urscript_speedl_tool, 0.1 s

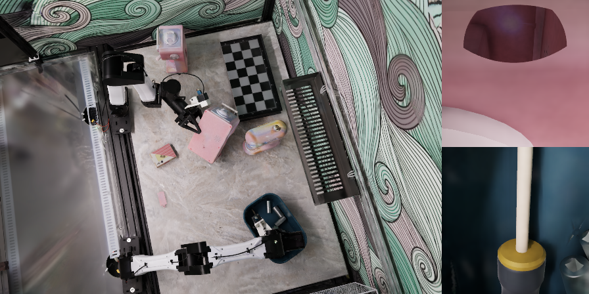R 193 1392 -30, 13 99 2, 83 -11 54, 33. L -76 1306 388, 69 14 -71, -37 -77 -51, 46. Camera 1417, 0 97 24, 100 0 0

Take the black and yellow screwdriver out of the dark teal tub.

speedl(in_tool([0.001, -0.002, 0.021, 0.09, -0.04, 0.00]), a=5) # right
rq_move(160) # right
speedl(in_tool([0.000, 0.000, 0.000, 0.00, 0.00, 0.00]), a=5) # left
rq_move(251) # left
